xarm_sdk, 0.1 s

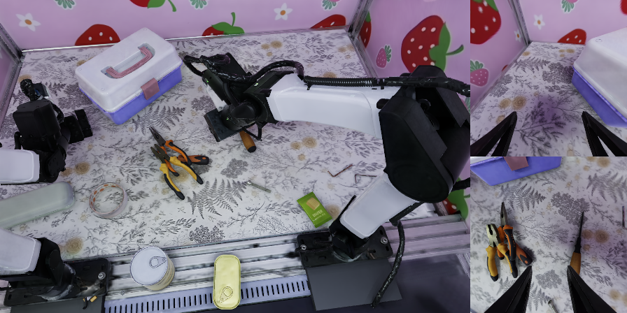R 296 -68 113, 44 27 -86, 45 -89 -5, 51. L 380 336 84, 84 26 -47, 26 -96 -7, 92. Camera -132 -45 697, 50 -6 -86, -12 -99 0
right.set_servo_cartesian([296.1, -67.9, 112.6, -176.6, -31.0, 24.8])
right.set_gripper_position(468)
left.set_servo_cartesian([380.1, 335.5, 83.7, -171.0, -61.5, 7.1])
left.set_gripper_position(850)

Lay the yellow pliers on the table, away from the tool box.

right.set_servo_cartesian([253.0, -8.1, 99.0, -177.6, -12.7, 28.8])
right.set_gripper_position(458)
left.set_servo_cartesian([380.2, 335.5, 83.8, -171.0, -61.5, 7.1])
